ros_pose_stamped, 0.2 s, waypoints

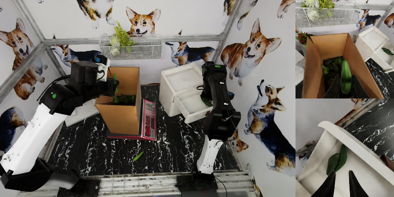R 386 -428 237, 9 -36 -93, -82 50 -28, 27. L 328 85 442, 79 -38 -48, -35 -93 15, 25. Camera -122 -47 854, 65 -2 -76, -4 -100 -1
right_pose: {position: {x: 0.3862, y: -0.4279, z: 0.2366}, orientation: {x: 0.463, y: -0.866, z: 0.185, w: 0.045}}
right_gripper: {position: 0.0268}
left_pose: {position: {x: 0.3276, y: 0.0853, z: 0.4424}, orientation: {x: 0.852, y: -0.117, z: 0.486, w: 0.153}}
left_gripper: {position: 0.0246}

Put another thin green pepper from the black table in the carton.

right_pose: {position: {x: 0.3940, y: -0.4345, z: 0.2112}, orientation: {x: 0.474, y: -0.865, z: 0.152, w: 0.070}}
right_gripper: {position: 0.0263}
left_pose: {position: {x: 0.3154, y: 0.0838, z: 0.4417}, orientation: {x: 0.850, y: -0.141, z: 0.485, w: 0.151}}
left_gripper: {position: 0.0398}
